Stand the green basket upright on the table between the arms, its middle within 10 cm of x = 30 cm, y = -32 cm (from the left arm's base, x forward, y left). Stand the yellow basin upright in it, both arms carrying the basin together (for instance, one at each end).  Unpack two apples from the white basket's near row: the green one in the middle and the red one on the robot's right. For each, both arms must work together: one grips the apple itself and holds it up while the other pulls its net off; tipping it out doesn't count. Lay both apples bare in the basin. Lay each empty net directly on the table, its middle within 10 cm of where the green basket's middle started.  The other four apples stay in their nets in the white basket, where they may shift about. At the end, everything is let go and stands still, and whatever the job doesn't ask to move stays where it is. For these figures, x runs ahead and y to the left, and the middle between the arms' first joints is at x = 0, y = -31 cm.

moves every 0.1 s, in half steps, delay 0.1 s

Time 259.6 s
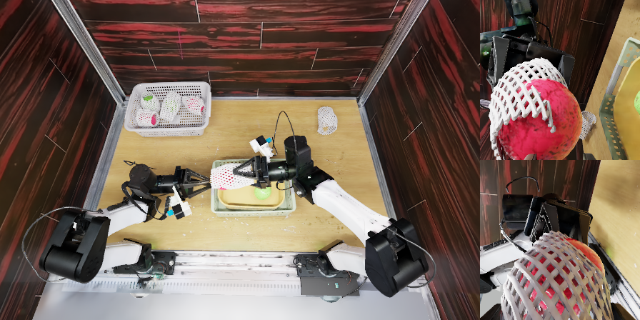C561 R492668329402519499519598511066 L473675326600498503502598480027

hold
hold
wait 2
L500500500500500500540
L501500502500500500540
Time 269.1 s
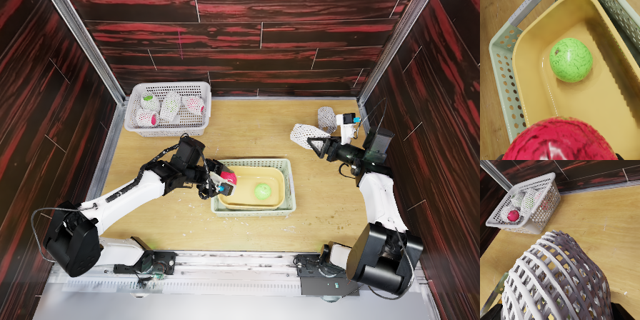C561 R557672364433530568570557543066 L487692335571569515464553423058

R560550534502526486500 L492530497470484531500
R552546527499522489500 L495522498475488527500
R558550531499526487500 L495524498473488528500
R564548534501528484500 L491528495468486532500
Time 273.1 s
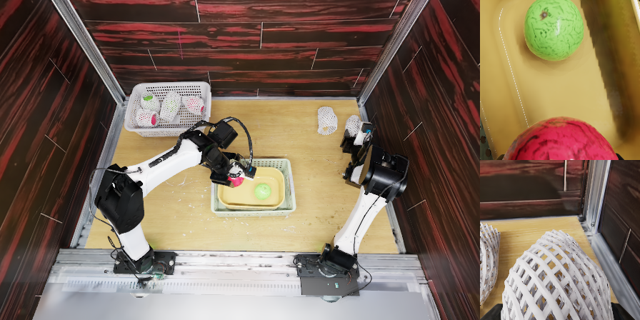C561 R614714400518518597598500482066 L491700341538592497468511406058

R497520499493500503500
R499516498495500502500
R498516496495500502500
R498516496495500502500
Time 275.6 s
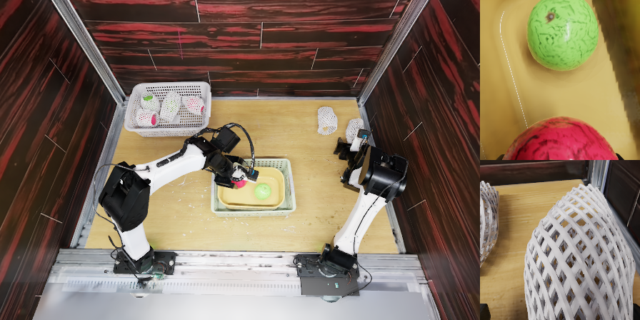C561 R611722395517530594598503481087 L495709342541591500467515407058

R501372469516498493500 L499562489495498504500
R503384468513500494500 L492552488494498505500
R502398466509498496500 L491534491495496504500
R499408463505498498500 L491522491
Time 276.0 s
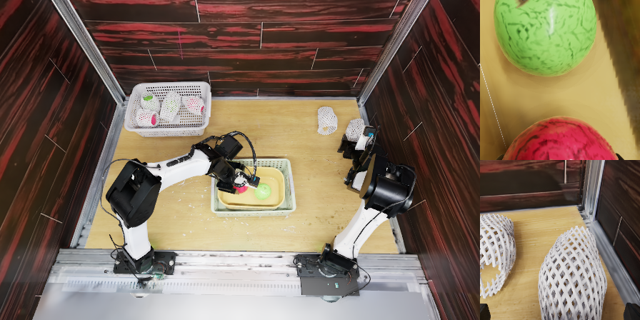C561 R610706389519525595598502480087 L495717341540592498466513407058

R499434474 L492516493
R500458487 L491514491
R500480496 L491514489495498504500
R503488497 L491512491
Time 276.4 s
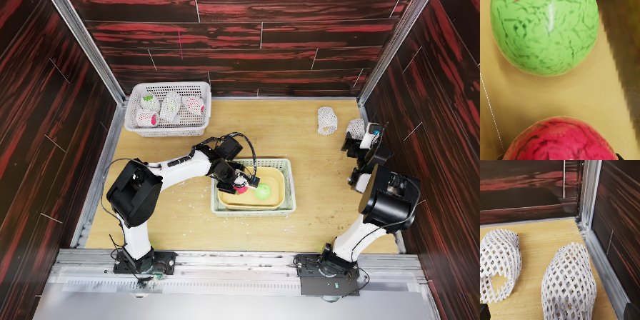C561 R610698385519524595598502480087 L495718341540592498467512407058

R504480498505496498500 L495508494496498502514
R504476500507496497500 L496506495498498501512
R503476501507498497500 L498504496498500501507
R501476502506498495500
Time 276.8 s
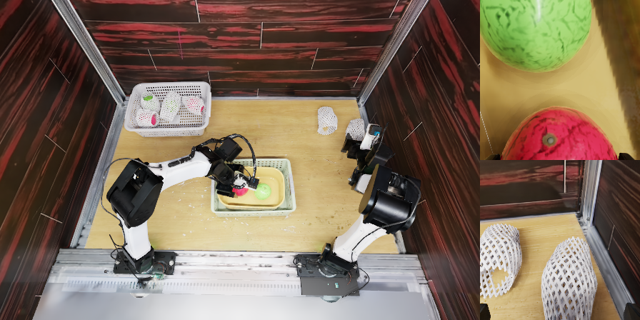C561 R610699385518525595598503481087 L494720340538592497468511406070

R501478502506500495500
R501480502505500498500
R501488502 L498472501
R501492502 L496446502
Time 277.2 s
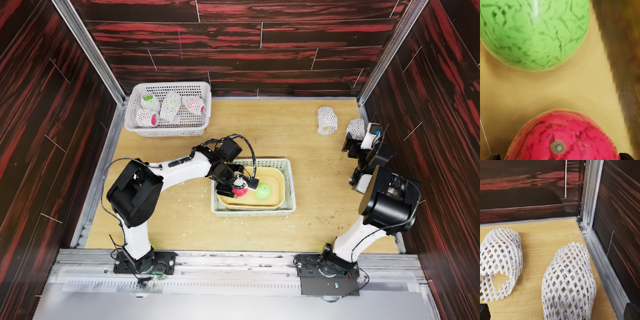C561 R610697385518524596598502481087 L494720340538592497468510406070

R501496502 L495422502
R501496502 L493404503
L487394501
L484390499
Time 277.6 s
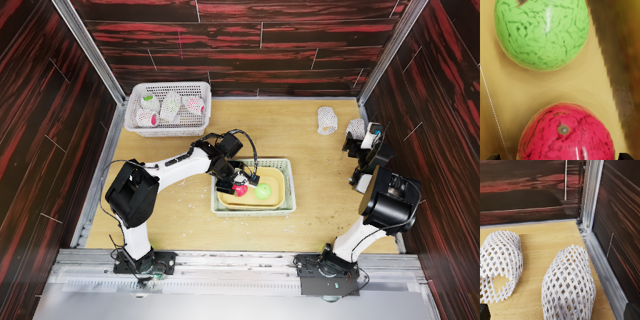C561 R610697385518523596598501481087 L494713340537593496468509406070

L482398495
L481410493
L479424492
L480442494
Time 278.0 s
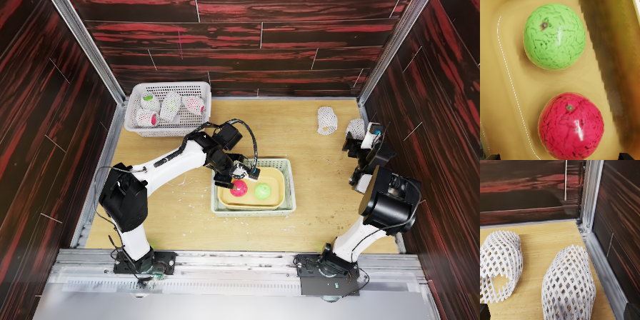C561 R610697385518523596598501481087 L494701340538593497467510406070

L482446495
L484446499
L487442501505500496500
L490442502504500494500
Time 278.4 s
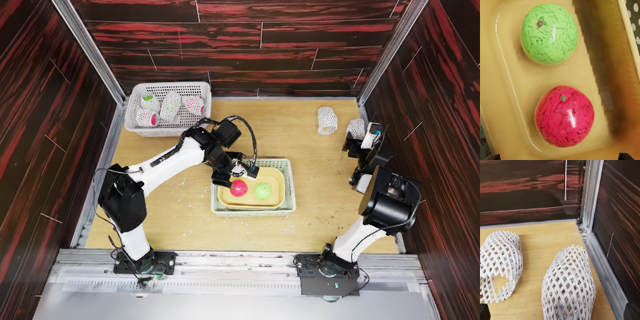C561 R610697385518523596598502481088 L492697340536593495467508406070

L489446501504500494500
L489448501504500494500
L487448501504502494500
L489450501506502493500
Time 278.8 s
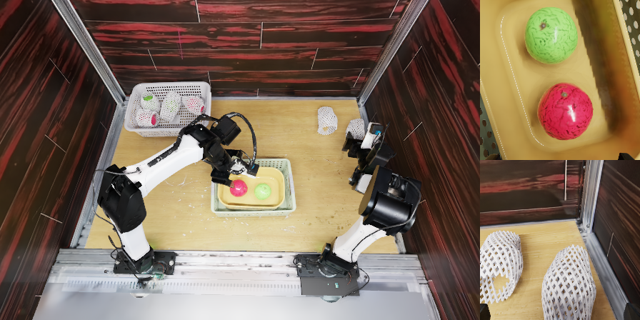C561 R610697385518523596598502481088 L492694340536593495467507406070

L489454501506502493500
L491460500506502493500
L494462501506500493500
L495464502506500493500
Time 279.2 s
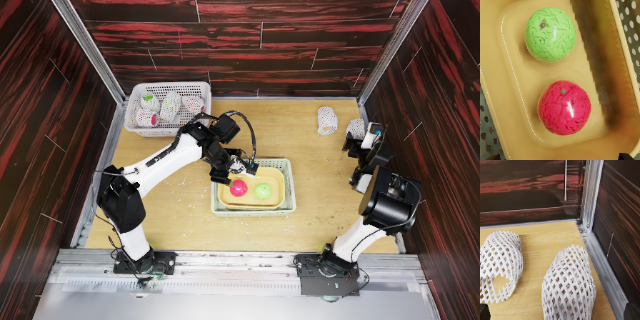C561 R610697385518523596598502481088 L491693339536593495467507406070

L495464502506500493500
L495466502504500494500
L498478501
L499494498
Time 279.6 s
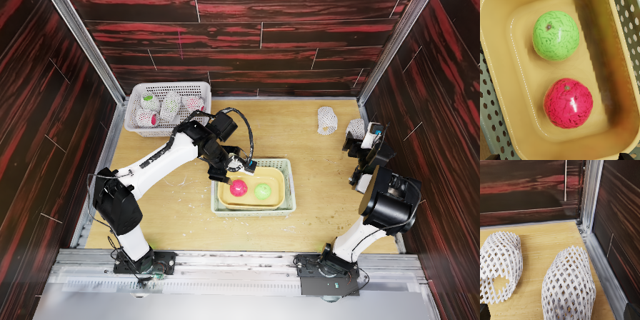C561 R610696385518523596598502481088 L491688340538593498468511406070

L500504496
L501506497
L501506497
L502506499
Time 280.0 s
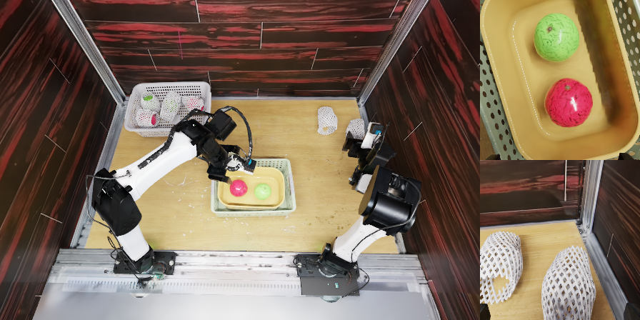C561 R610696385518523596598502481088 L491687340538592497467511406070

L500506500
L500506500
L500506500
L500506500
L500506500
L500506500
L500506500
L500506500
L500506500
L500504500
L500506500
L500506500
L500504500
L500504500
hold
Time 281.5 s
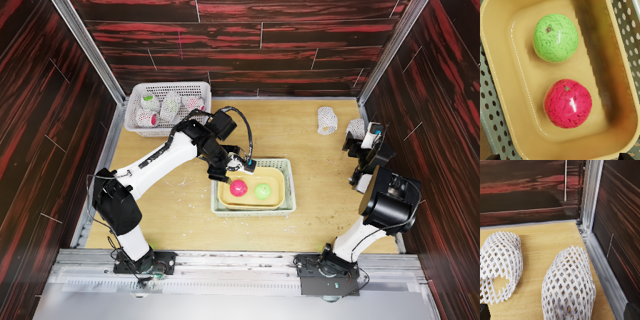C561 R610696385518523596598502481088 L491688340538592497467510406070

done
